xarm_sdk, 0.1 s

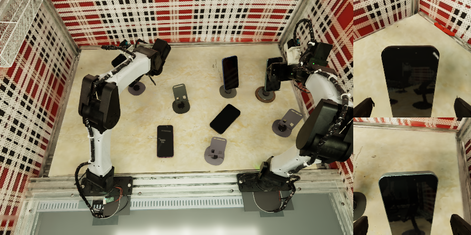R 422 -408 172, 74 9 -67, 11 -99 -1, 93. L 465 221 163, 52 67 -54, 79 -62 0, 93. Camera -143 24 829, 47 0 -88, -2 -100 -2
right.set_servo_cartesian([422.3, -407.9, 172.4, -179.3, -48.2, 5.7])
right.set_gripper_position(845)
left.set_servo_cartesian([465.3, 220.5, 163.4, -179.6, -57.6, 51.7])
left.set_gripper_position(844)

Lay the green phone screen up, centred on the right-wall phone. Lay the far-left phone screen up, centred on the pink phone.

right.set_servo_cartesian([437.0, -406.5, 160.7, -179.3, -49.1, 7.2])
right.set_gripper_position(848)
left.set_servo_cartesian([475.6, 235.8, 149.1, -179.0, -56.7, 51.6])
left.set_gripper_position(848)
